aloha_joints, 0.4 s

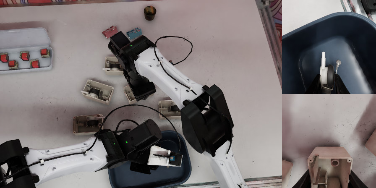R joints 38 137 119 -74 3 103, 366 -30 41, 2 -7 -100, -91 -42 1, 55. L joints -63 102 55 -11 16 36, 143 -87 38, -2 -58 -81, -97 19 -11, 22. Camera 10 -15 878, 38 -2 -93, 1 -100 2
[-1.103, 1.788, 0.967, -0.194, 0.275, 0.631, 0.24, 0.670, 2.391, 2.072, -1.286, 0.052, 1.793, 0.59]

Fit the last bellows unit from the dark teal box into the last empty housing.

[-1.103, 1.788, 0.967, -0.194, 0.275, 0.631, 0.15, 0.668, 2.398, 2.074, -1.285, 0.062, 1.805, 0.49]
